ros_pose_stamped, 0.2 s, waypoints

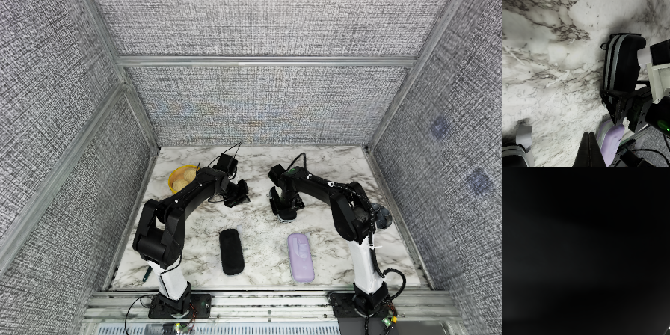R 348 -79 20, 0 -1 -100, 23 -97 1, 83. L 345 81 118, 13 -55 -82, 21 -80 57, 0. Camera -123 68 887, 64 0 -77, 0 -100 0
right_pose: {position: {x: 0.3482, y: -0.0793, z: 0.0195}, orientation: {x: 0.993, y: 0.118, z: 0.001, w: 0.004}}
right_gripper: {position: 0.0825}
left_pose: {position: {x: 0.3445, y: 0.0814, z: 0.1180}, orientation: {x: 0.947, y: 0.119, z: 0.033, w: 0.296}}
left_gripper: {position: 0.0000}

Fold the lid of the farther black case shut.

right_pose: {position: {x: 0.3515, y: -0.0770, z: 0.0219}, orientation: {x: 0.993, y: 0.121, z: 0.011, w: -0.003}}
right_gripper: {position: 0.0774}
left_pose: {position: {x: 0.3445, y: 0.0814, z: 0.1181}, orientation: {x: 0.947, y: 0.119, z: 0.033, w: 0.296}}
